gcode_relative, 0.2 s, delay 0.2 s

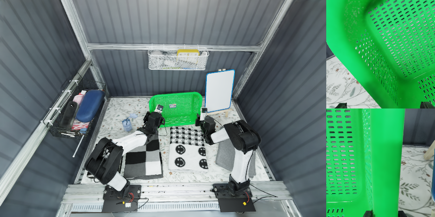R 480 -197 79, 97 5 -23, 5 -100 3, 21. L 414 140 166, 92 2 -40, -16 -90 -41, 65. Camera -131 90 864, 65 -1 -76, -1 -100 1

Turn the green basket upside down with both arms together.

T1 G91 G1 X0.0 Y0.0 Z0.0 A0.0 B0.0 C0.0 S10.1
T2 G91 G1 X6.2 Y-2.6 Z13.7 A6.1 B3.9 C-4.2 S65.0
